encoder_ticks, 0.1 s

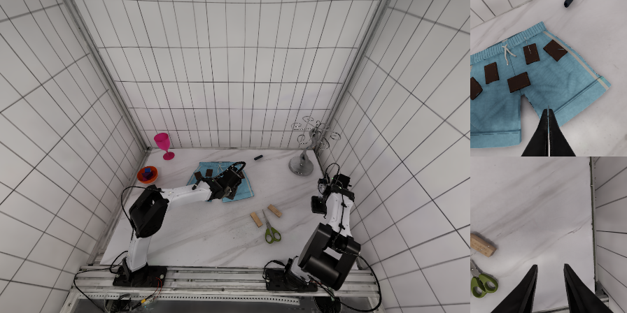R joints -32 80 60 -52 -4 -24, 261 -454 112, 29 -10 -95, -13 -99 6, 38. L joints -49 119 88 -28 -23 -20, 383 -38 75, 59 -12 -79, -34 -93 -12, 0. Camera -124 -89 880, 67 2 -74, 2 -100 -1
1679,2962,2729,1459,2003,1769,38,1489,3403,3053,1735,1791,1821,0

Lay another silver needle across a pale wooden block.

1679,2962,2729,1459,2003,1769,39,1445,3413,3103,1659,1842,1859,0
